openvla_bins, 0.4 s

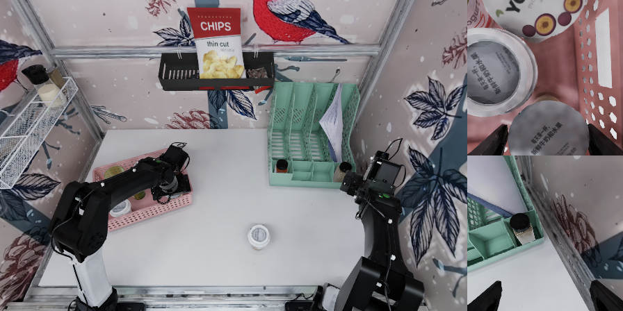R 414 93 819, 34 -8 94, 89 34 -29, 85. L -222 130 950, -9 35 93, 97 -20 17, 78. Camera 875, -1 -64 -76

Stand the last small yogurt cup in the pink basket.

128 128 128 128 128 128 254 128 111 107 128 128 128 231
